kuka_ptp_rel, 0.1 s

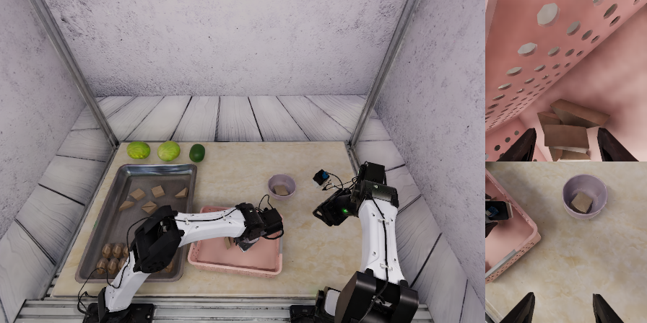R joints -19 70 64 -65 -29 -54, 266 -312 190, 43 37 -82, 64 -77 -1, 55. L joints -64 128 101 -64 -29 -15, 260 -45 43, 45 22 -86, -65 -59 -49, 57. Camera -166 -79 887, 67 2 -74, 1 -100 -2

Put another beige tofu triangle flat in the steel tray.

R: GRIP(55.4)
L: PTP_REL {A1 -0.04, A2 0.02, A3 0.14, A4 -0.12, A5 0.00, A6 -0.06}
L: GRIP(57.3)
